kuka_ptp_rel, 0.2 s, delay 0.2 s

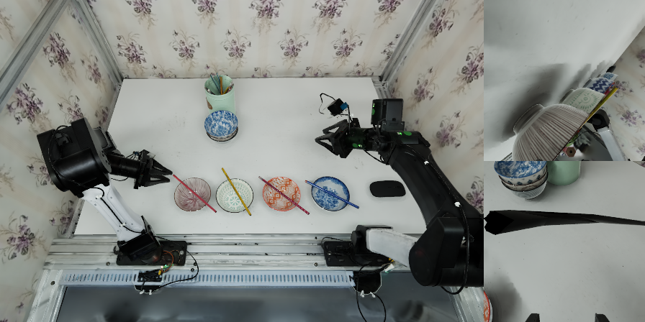R joints -2 66 49 -33 -38 -35, 294 -200 188, 52 62 -59, 76 -65 -1, 35. L joints 28 108 56 -77 51 16, 226 278 71, 3 -87 -49, 51 -41 75, 22. Camera -179 29 818, 52 1 -85, 0 -100 -1

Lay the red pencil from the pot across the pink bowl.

R: GRIP(35.5)
L: PTP_REL {A1 -1.01, A2 -3.26, A3 3.98, A4 0.39, A5 -1.54, A6 -1.28}
L: GRIP(22.6)
